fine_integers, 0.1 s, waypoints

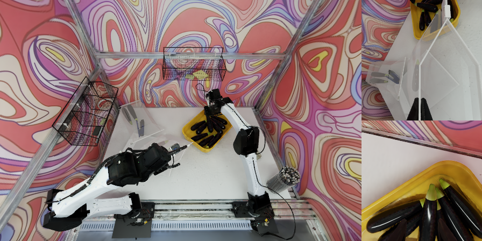R 574 -129 126, 50 15 -85, 23 -97 -3, 41. L 170 148 299, 71 -25 -66, -68 -51 -53, 1. Camera -137 73 892, 64 -1 -77, -1 -100 0
57436,-12947,12585,-29192,-3354,-8151,4090,17030,14803,29927,-22887,14463,-11968,116

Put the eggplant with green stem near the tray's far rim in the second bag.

57810,-14148,10851,-29872,-2273,-8064,4120,17105,14810,29974,-22961,14451,-11968,1
